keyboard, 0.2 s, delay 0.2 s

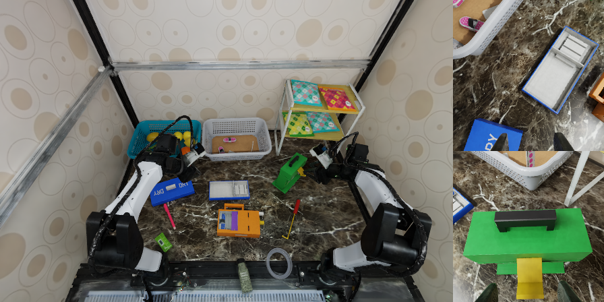R 355 705 486, -55 64 54, 71 2 70, 51. L -123 686 462, 51 78 37, 59 -1 -81, 37. Camera 875, 0 77 64, 100 0 0

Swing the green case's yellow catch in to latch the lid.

R> x1
